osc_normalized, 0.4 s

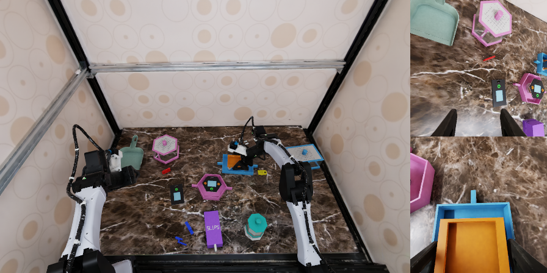R 513 -94 38, 5 70 -71, 100 -8 -2, 81. L 321 343 197, 61 -21 -77, 14 -92 36, 49. Camera -109 38 907, 67 2 -74, 2 -100 -1

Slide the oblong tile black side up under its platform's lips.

[0.001, -0.013, 0.057, 0.004, -0.010, 0.000, -0.71, -0.044, -0.229, -0.203, 0.134, -0.027, 0.022, -0.67]
